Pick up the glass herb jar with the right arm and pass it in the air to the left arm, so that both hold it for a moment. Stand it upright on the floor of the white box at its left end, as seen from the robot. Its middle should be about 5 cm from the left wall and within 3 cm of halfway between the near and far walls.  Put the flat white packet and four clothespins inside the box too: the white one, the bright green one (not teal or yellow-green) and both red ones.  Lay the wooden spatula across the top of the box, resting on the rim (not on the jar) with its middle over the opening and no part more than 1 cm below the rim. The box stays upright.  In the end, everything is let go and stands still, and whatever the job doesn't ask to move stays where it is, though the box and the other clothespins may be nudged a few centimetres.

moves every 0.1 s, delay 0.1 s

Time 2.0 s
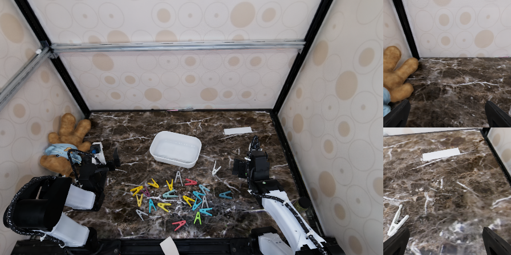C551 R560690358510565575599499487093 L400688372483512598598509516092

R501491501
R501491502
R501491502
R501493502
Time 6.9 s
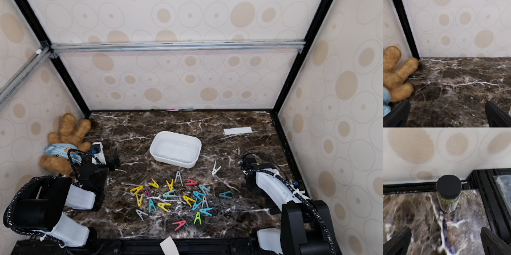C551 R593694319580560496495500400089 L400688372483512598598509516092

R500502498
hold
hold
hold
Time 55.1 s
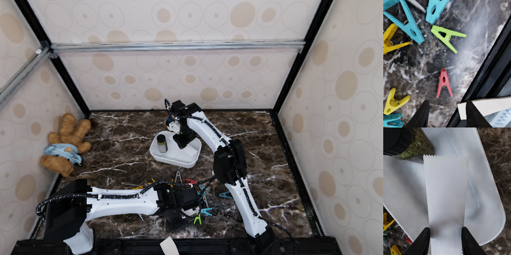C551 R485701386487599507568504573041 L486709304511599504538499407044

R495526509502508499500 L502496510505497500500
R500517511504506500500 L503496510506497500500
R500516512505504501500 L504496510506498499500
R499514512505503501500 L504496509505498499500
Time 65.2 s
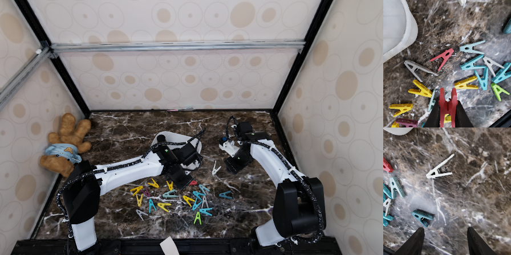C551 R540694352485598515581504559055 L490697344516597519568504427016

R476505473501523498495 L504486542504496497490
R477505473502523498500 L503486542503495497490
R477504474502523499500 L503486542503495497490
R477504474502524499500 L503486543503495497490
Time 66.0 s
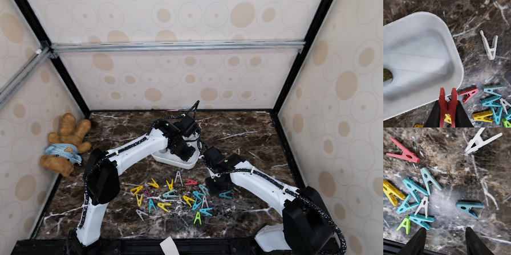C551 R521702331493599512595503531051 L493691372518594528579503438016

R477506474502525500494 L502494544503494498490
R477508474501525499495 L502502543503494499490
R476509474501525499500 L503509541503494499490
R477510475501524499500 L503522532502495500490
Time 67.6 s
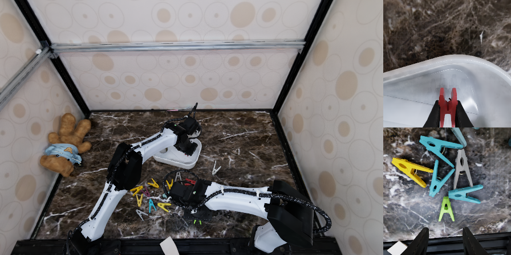C551 R505708312499599512599503490044 L494717390516594529584503445016

R502499501 L500491509506499497490
R502500500 L500490508505499497518
R502500499 L500488508505499498518
L501484509505499497515
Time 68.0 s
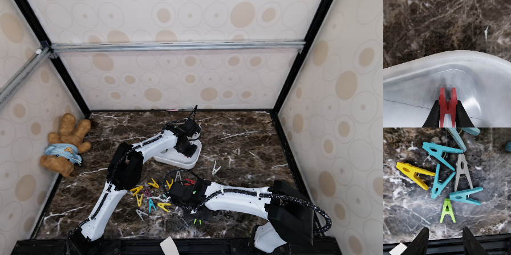C551 R505708312499599513599502489044 L494718390516594530584503445033

L500484508505499498500
L500484508505499498500
L500485507504500498500
L500486506504500498500
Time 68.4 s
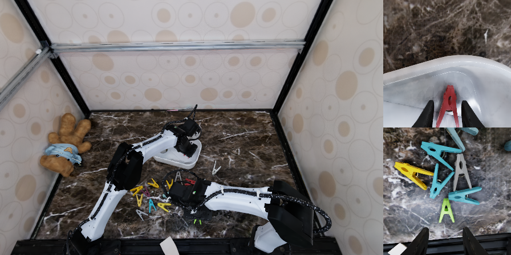C551 R506708312500599513599502489044 L494718390516594531584503445033

L500488504503500498500
L500492502
L501498500
L500503499
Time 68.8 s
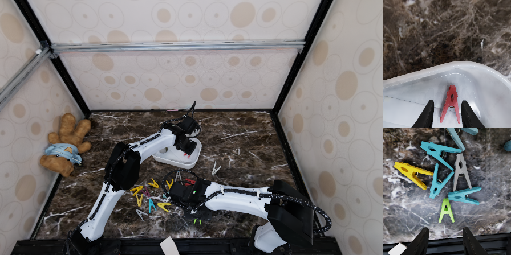C551 R506708312500599513599502489044 L494714392518592534584503446033

L499504499
L499504499
L499504499
L500504499
L500503499
L500503499
L500503499
L500503499
L500503499
L500503499
L500503499
L500503499
L500503499
L500503499
L500503499
L500503499
L500502499
L500502499
L500502499
L500502499
R497508502 L498492497
R495517504500499500500 L496483494
R495525504 L495469494
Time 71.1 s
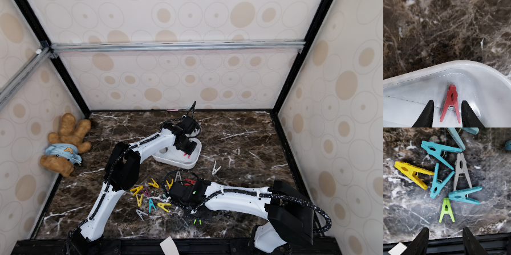C551 R505709312499599513599503489044 L494714391517593533584504446033

R498532504499498499500 L497454495
R499529503 L499438499
R498524503 L502426504504500497500
R498520503 L495427502504500497500
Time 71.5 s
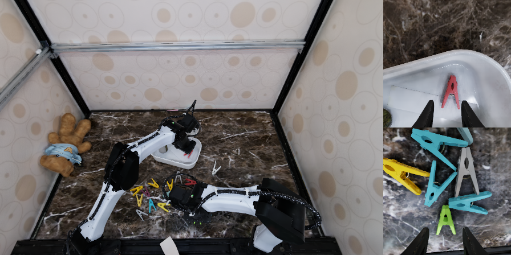C551 R505717312501599512600501491044 L493705391516593532584504446033

R499519502 L487436497
R500515502 L472455489
R499510502 L465460487
R499506503 L460462486
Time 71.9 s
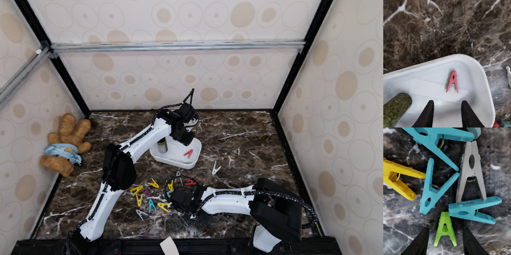C551 R505720312499599512600502491044 L488694390515594532584505446033

R500506502 L460463485503500497500
R501506502 L462468486504501496500
R501506502 L466473488505502495500
R502505501 L467476490505502495500
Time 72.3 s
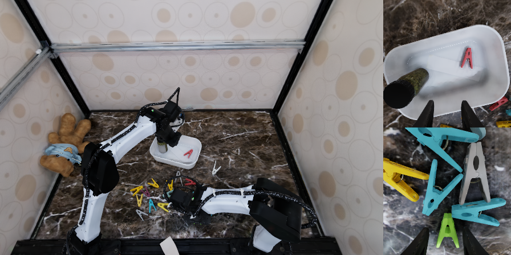C551 R505721312499599513600502491044 L473689384513595530585505447033

R502503501 L467478490505502495500
L467478490506502495500
L466478489506502495500
L466478489506502495500
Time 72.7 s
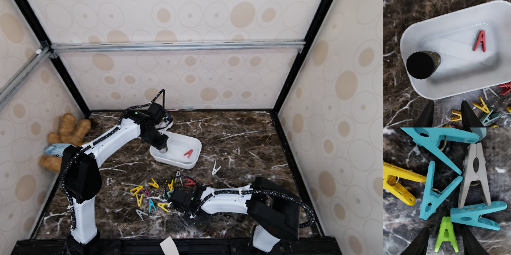C551 R505721312499599512600502491044 L461688379513595529585505447033

L466478489506502496500
R500500500500500499460 L467480489506503496500
R500500500500500499460 L467482487505503496500
R500500500500500500478 L466483487505503496500
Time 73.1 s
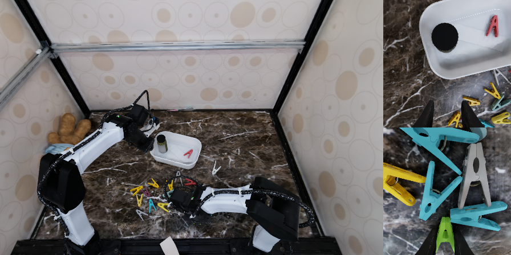C551 R505721312500599512600501492018 L446685374513594530585505448033

R500500500500500500483 L466483487504503496500
R500500500500500500483 L466483487505503497500
R500500500500500500483 L466484485504503497500
L466487483504504497500
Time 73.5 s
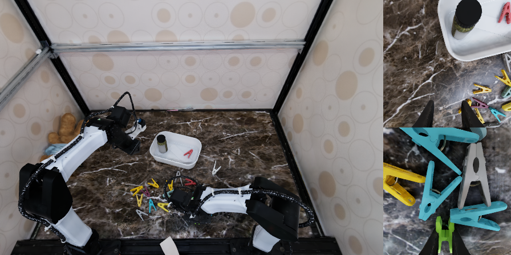C551 R505721312500599512600501492018 L433683370514594532586505449033

L466488483503504497500
L467492484502504498500
L471495486502504498500
L481496488502504498500
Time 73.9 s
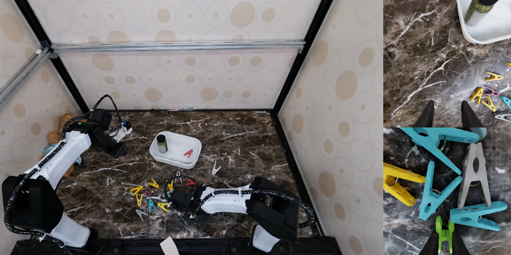C551 R505721312500599512600501492018 L420683367514594532586505449033

L487499490502505497500
L491500492503504497500
L492502494503503497500
L494500496504503497500
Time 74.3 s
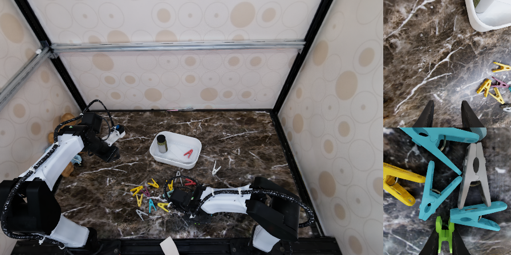C551 R505721312500599512600501492018 L414686363514594529585503448033

L497496500505503497500
L500495500506502498500
L502496500506502498500
L503497499505502498500
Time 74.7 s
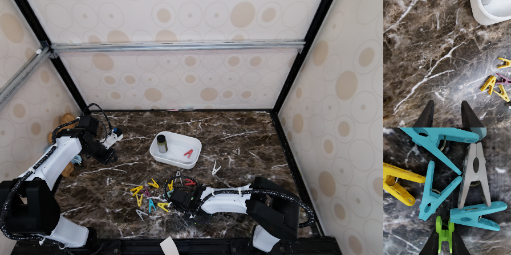C551 R505721312500599512600501492018 L412688363515594529585503447033

L502498500505501497500
L502497501505501497500
L502495501505501497500
L503492502505501497500
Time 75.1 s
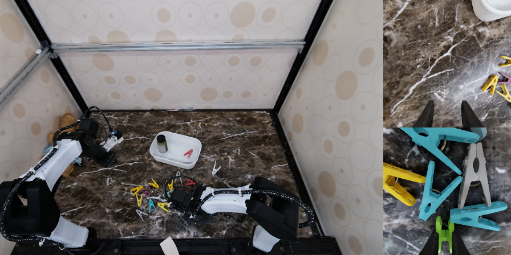C551 R505721312500599512600501492018 L412691362515594529584503446033

L504490502505501498500
L504490502505501498500
L503490501505501498500
L503490501505501498500
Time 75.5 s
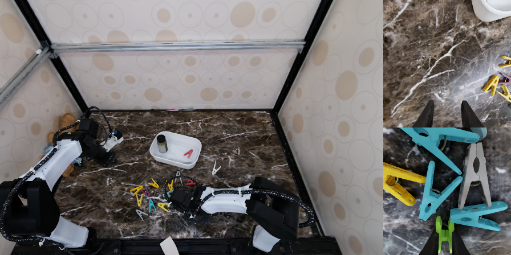C551 R505721312499599512600502492017 L412690362515594530584504446033

L503492501504500498500
L503495501
hold
hold
